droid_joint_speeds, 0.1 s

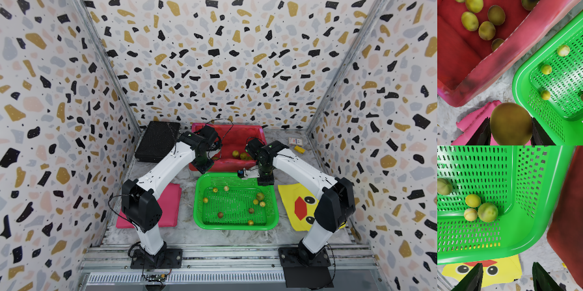R joints 33 99 86 -74 11 -54, 290 -156 157, 13 -16 -98, 99 -2 13, 51. L joints -32 102 99 -74 -7 15, 331 125 204, 27 -2 -96, -69 -70 -18, 42. Camera -121 69 891, 64 -2 -77, -1 -100 2

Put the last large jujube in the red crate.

[0.11, 0.05, -0.17, 0.14, 0.05, -0.06, 0.47, 0.19, 0.01, -0.02, 0.17, 0.09, -0.09, 0.61]
